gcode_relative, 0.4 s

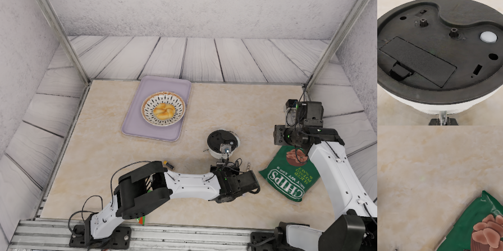R 335 -315 181, 56 -1 -83, 0 -100 1, 45. L 272 -113 69, 83 -1 -56, -2 -100 0, 6. Camera -96 -1 867, 55 3 -83, 4 -100 0

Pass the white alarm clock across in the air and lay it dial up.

T1 G91 G1 X0.0 Y0.0 Z0.0 A0.0 B0.0 C0.0 S44.8
T2 G91 G1 X33.7 Y12.7 Z-0.1 A-9.6 B11.8 C3.1 S0.0
